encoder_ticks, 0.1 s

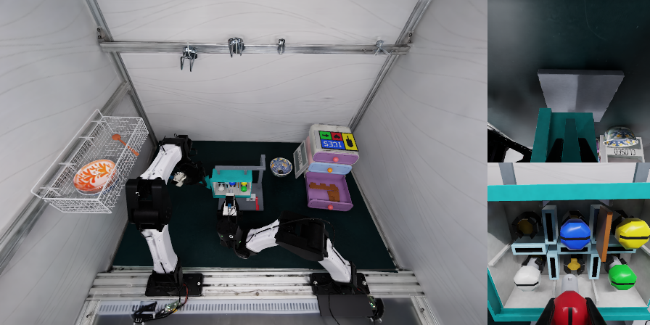R joints 73 129 69 55 73 7, 297 106 132, 100 -1 -4, -1 -100 -2, 24. L joints -3 111 97 -77 25 -92, 362 225 144, -2 -42 -91, 100 0 -2, 10. Camera -125 64 865, 64 -2 -76, -1 -100 1
2877,3519,2828,2671,2879,2127,24,2019,3306,3152,1177,2327,1004,10

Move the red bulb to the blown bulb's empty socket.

2863,3547,2843,2679,2887,2120,13,2019,3306,3152,1177,2327,1004,0
